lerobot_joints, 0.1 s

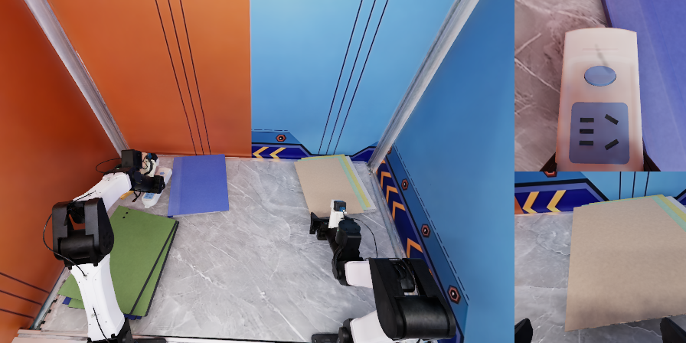R joints -1 90 19 49 -2 3, 379 -305 83, 93 2 -37, 0 -100 -7, 94. L joints 7 128 98 -30 8 12, 546 344 57, 53 -8 -85, -13 -99 2, 50. Camera -56 -40 835, 65 -2 -76, -2 -100 1
{"right_j1.pos": -0.9, "right_j2.pos": 89.6, "right_j3.pos": 18.6, "right_j4.pos": 48.7, "right_j5.pos": -2.3, "right_j6.pos": 3.4, "right_grip.pos": 100, "left_j1.pos": 6.9, "left_j2.pos": 127.9, "left_j3.pos": 98.4, "left_j4.pos": -29.9, "left_j5.pos": 8.2, "left_j6.pos": 11.5, "left_grip.pos": 53}

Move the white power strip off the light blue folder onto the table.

{"right_j1.pos": -0.9, "right_j2.pos": 89.6, "right_j3.pos": 18.6, "right_j4.pos": 48.7, "right_j5.pos": -2.3, "right_j6.pos": 3.4, "right_grip.pos": 100, "left_j1.pos": 8.0, "left_j2.pos": 128.9, "left_j3.pos": 99.3, "left_j4.pos": -24.1, "left_j5.pos": 2.7, "left_j6.pos": 3.5, "left_grip.pos": 9}
